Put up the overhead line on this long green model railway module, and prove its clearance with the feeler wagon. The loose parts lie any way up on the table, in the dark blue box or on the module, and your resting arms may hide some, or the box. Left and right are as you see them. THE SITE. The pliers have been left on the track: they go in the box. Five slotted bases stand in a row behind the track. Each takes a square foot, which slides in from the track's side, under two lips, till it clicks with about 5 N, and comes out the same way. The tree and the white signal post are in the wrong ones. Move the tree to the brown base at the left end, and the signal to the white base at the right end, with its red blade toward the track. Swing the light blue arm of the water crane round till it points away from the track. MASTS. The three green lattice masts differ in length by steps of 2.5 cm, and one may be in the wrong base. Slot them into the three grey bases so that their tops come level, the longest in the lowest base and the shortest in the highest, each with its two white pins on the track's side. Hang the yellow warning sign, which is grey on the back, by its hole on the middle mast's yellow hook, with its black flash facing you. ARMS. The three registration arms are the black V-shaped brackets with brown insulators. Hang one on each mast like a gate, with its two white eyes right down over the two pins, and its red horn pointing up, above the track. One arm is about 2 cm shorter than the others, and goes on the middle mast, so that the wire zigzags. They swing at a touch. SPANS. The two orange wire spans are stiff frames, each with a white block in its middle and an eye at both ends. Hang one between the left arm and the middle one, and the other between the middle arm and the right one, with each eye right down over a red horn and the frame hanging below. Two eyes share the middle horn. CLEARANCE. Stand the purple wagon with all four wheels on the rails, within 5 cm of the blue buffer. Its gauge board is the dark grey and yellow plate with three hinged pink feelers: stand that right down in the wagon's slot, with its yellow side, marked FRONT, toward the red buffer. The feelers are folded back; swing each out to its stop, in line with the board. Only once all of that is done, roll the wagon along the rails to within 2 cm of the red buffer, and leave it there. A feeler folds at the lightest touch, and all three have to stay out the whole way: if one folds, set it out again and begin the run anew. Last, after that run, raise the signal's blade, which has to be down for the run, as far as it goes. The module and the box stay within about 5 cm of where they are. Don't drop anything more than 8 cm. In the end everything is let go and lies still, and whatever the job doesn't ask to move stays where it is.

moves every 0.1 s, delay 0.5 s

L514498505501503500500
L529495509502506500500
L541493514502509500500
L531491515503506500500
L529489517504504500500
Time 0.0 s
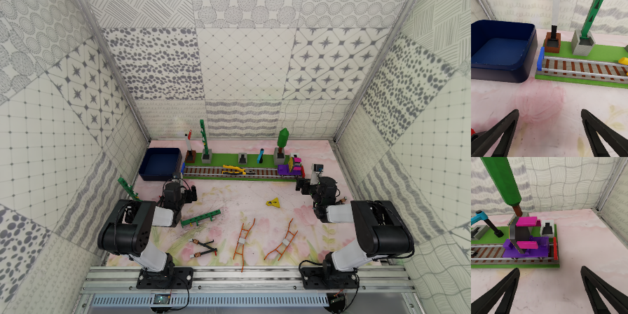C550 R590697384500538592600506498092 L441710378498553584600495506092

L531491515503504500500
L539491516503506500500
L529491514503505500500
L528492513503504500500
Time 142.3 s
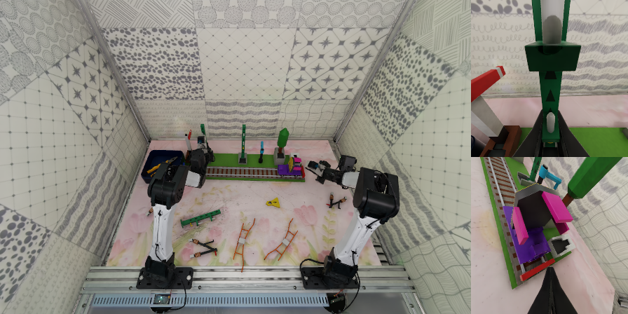C550 R594704402440545566544449574000 L463692435504509599600500496016

R491506500 L500506474
R490506500499503500500 L497498464499501500508
R488506499499503500500 L494485457501501500508
R487505499499503501500 L492475457503500499505
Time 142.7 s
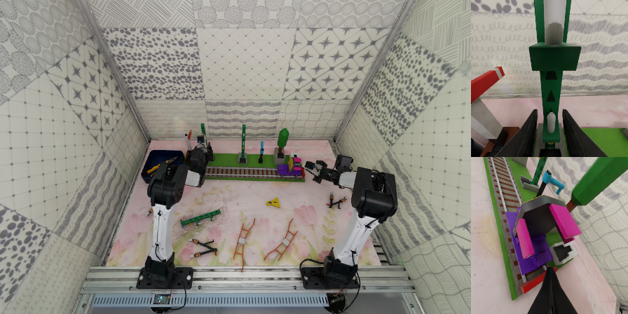C550 R591704403438543566542448574000 L463691435505510599600500495038

R484504500 L492472458504500499500
R482502501 L490477457503500499500
R482501501 L489484457
R478501501 L483486458499500500500
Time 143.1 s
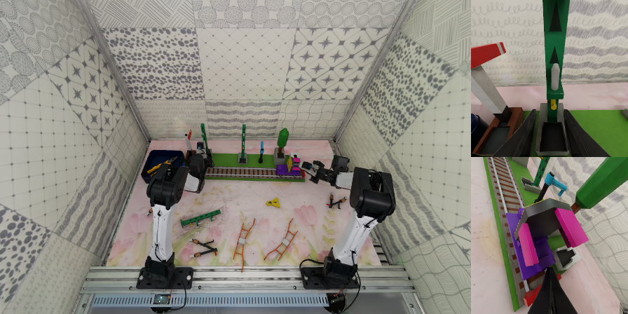C550 R587705403438543566542448574000 L462699428505517598600501495043

R475499502500503500500 L477484460498500500500
R476498502500503500500 L475484464
R473496503500503500500 L472486483496501501500
R472496503501504500500 L471493501493502501500
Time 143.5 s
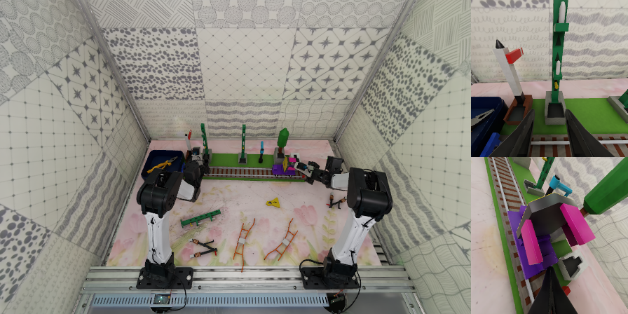C550 R581706403438544565542449575000 L459695415505516599600500495046

R476495503501505500500 L475498508491502501500
R477495502501505501500 L482497520492503501500
R479494503502505501500 L491496526493504501500
R481493504502505501500 L494497529494504501500
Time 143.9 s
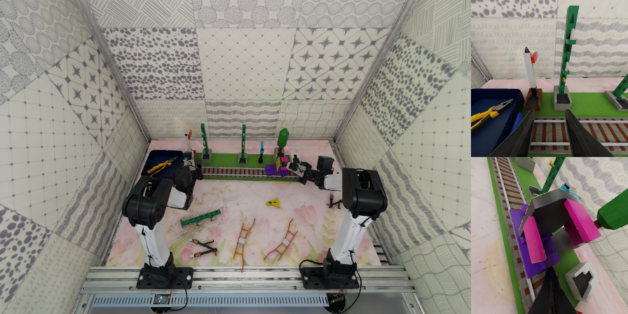C550 R572707403437544564541449576000 L452689405503516599600500497046

R479493504502504501500 L494509532493503502500
R478493504502504501500 L495522533491502502500
R481494504502504501500 L497525530491502502500
R479493505502504501500 L499520517493502502500
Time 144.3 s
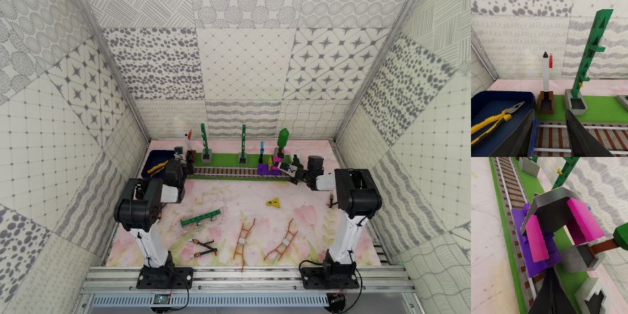C550 R562707403437545563541450576000 L442686411502520598600498498046

R477494506502505501500 L500514504495501502500
R475494507502505501500 L501510497496501502500
R475493508503504501500 L500508496496501502500
R478493510503504501500 L500508496496501502500
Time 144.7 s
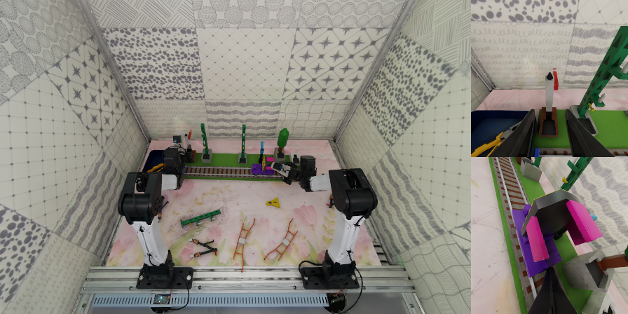C550 R554707403437545563541450576000 L440684424504521598600498496046

R482493511503505501500 L501508496497501501500
R489492510503505501500 L500506497
R491492510503505501500 L500504497
R493492509503505502500 L500504497
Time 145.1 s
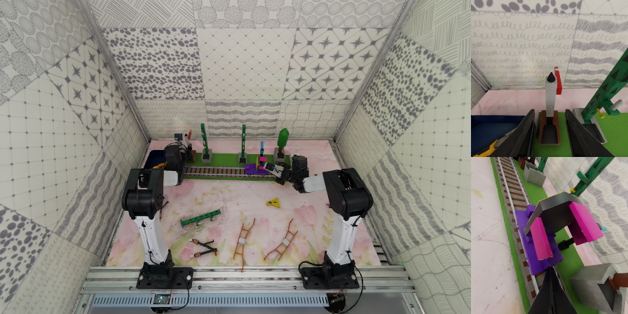C550 R545707402437546563541450577000 L440686427504523597600498496046

R492492509503504502500 L499503497
R494493508503504502500 L499503498
R494493509503503501500 L499503498
R493492509503503501500 L500502498
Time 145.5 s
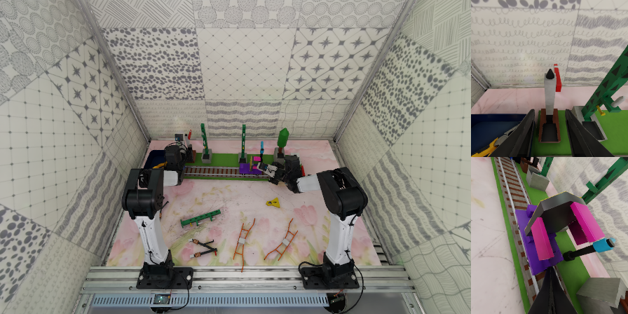C550 R538707402438546563541450577000 L440687427505525597600499495046

R493492508503503501500 L501501498
R494493507503503502500
R496495506502503502500 L501498500
R498495506502503502500 L500497500
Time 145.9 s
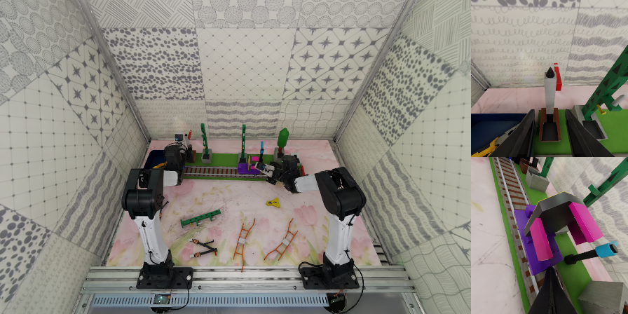C550 R536707402438546564541450576000 L440687427505525597600499495046

R499495507503503501500 L500497500
R499494507503503501500 L501497500
R499494507503503501500 L500498500
R499493507503503502500 L500498500
